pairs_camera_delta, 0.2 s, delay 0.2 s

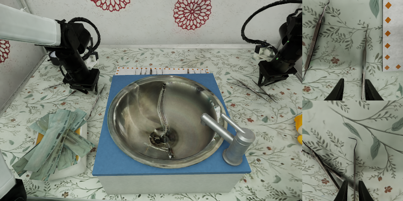R 414 -65 680, -3 53 84, 98 -13 12, 18. L -216 -33 659, 7 53 84, 98 10 -15, 31. Camera 486, -2 -70 -72

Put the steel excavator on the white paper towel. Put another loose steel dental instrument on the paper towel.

R: position x=+3 y=+7 z=+12 rotation rx=+0.8 ry=+0.1 rz=-0.4 grip=-1 | L: position x=+15 y=+7 z=-2 rotation rx=+4.1 ry=-1.4 rz=-1.1 grip=+1
